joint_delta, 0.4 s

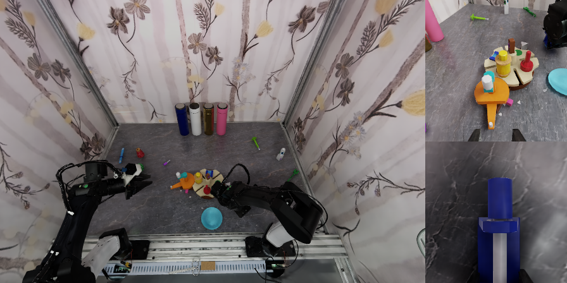R joints 49 86 39 -49 24 106, 175 -209 18, 24 -35 -90, -83 -56 0, 29. L joints 13 53 42 -48 65 60, 214 196 211, 40 -83 -39, -91 -40 -7, 25. Camera -141 -59 877, 64 -1 -77, -2 -100 0

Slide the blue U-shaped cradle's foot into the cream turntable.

R489473593369475402471 L500500500500500500501
